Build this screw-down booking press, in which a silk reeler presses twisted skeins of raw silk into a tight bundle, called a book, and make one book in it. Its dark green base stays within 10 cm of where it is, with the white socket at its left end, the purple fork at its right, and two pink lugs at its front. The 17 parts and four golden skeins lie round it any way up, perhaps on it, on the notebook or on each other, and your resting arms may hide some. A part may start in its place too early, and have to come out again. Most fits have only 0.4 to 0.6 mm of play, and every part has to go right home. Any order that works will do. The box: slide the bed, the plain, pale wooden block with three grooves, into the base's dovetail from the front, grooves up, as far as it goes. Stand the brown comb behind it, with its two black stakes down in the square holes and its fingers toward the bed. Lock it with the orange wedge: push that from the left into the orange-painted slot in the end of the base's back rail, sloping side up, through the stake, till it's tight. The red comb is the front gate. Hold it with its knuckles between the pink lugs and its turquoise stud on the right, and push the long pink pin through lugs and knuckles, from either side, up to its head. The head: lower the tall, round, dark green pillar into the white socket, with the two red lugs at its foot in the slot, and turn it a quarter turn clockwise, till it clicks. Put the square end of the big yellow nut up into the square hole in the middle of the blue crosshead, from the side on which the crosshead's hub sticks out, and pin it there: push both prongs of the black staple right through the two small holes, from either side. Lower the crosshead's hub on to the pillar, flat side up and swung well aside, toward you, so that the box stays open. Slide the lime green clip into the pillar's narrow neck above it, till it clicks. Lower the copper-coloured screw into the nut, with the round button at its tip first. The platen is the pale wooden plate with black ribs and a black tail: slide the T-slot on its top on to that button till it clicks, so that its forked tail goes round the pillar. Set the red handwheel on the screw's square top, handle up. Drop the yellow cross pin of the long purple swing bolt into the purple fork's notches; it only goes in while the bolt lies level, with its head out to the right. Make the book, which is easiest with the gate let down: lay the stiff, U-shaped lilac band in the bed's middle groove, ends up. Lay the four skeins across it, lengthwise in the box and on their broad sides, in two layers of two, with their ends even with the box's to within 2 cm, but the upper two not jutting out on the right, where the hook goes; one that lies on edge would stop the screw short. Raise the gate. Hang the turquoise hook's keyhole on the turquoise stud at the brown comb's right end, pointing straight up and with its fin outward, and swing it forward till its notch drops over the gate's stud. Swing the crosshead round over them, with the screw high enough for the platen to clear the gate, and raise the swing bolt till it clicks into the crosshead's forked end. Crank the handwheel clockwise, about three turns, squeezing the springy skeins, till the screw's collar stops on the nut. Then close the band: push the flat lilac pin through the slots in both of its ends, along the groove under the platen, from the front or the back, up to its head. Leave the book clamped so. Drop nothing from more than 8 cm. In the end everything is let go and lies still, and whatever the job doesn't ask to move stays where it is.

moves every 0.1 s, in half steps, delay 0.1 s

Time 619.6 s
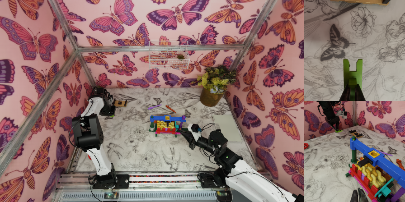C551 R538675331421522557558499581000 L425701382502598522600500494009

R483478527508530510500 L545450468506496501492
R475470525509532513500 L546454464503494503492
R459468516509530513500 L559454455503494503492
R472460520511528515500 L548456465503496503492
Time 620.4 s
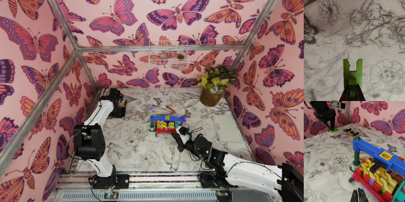C551 R526678331429524567568497573000 L445693372502597523600499493009

R493452519508518517500 L543458461503494503492
R504456517508516517500 L543460460501492502492
R502456515506512516500 L553456454503492503492
R499460512507510514500 L540460463503494503492
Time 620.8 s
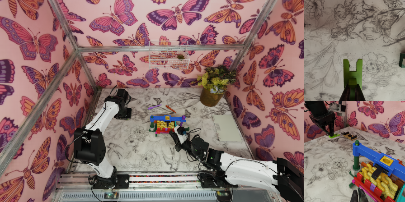C551 R524677332432521570571497570000 L455690367502597523600499492009

R499462510505508514500 L538456464505492503492
R498468508505506512500 L540454465505490503492
R499480504502504507500 L551448462505490503492
R500494502 L540448471508494500492
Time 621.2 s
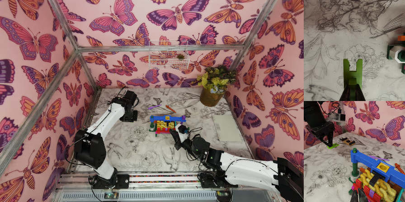C551 R524672333433516573574500568000 L465688361502598521600500492009

L538444473510492501492
L539444469508490502492
L555440464508490502492
L540448473508492500492
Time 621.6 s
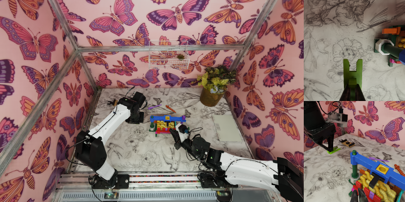C551 R523672333434515573574500567000 L475683356502598521600500492009

L536454474506490501492
L537460470503490503492
L549454469505492503492
L539464475505494503492
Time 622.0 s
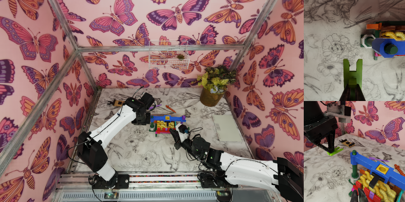C551 R523672333434515573574500567000 L487677350504597523600498492009

L526476480503492505492
L519482482502490507492
L522482485503492505492
L524480486505494503492
